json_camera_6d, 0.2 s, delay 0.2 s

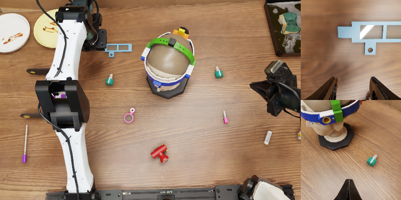R 294 -39 712, -59 -33 74, 68 -69 23, 0. L -191 -190 911, 4 12 99, 100 -2 -4, 36. Camera 888, -3 -33 -94
{"right": {"position": [0.294, -0.039, 0.712], "rotation": [-0.438, -0.639, -0.632, 0.682, -0.694, 0.230], "gripper": 0.000}, "left": {"position": [-0.191, -0.190, 0.911], "rotation": [-0.013, -0.992, 0.122, 0.999, -0.019, -0.041], "gripper": 0.036}}

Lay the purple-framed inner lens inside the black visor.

{"right": {"position": [0.294, -0.038, 0.712], "rotation": [-0.438, -0.640, -0.631, 0.682, -0.694, 0.231], "gripper": 0.000}, "left": {"position": [-0.168, -0.191, 0.937], "rotation": [-0.009, -0.989, 0.150, 1.000, -0.010, -0.008], "gripper": 0.037}}
